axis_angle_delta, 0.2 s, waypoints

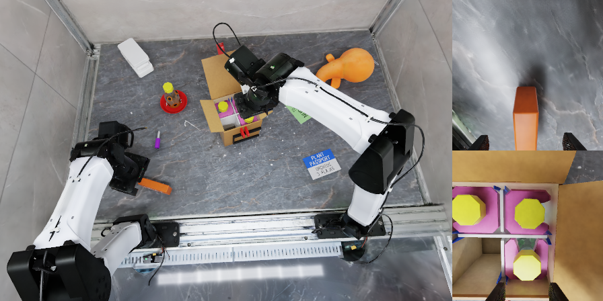R 337 -25 159, 26 8 -96, 29 -96 0, 38. L 163 318 78, 0 0 -100, 94 -33 0, 58. Camera -21 53 804, 34 0 -94, -5 -100 -2

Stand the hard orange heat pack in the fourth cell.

right position: 0.0 0.0 -0.1; rotation: -0.32 0.76 0.57 0.2; gripper: 3.6
left position: 0.1 -0.1 -0.1; rotation: -0.42 -0.81 -0.40 0.4; gripper: 5.8
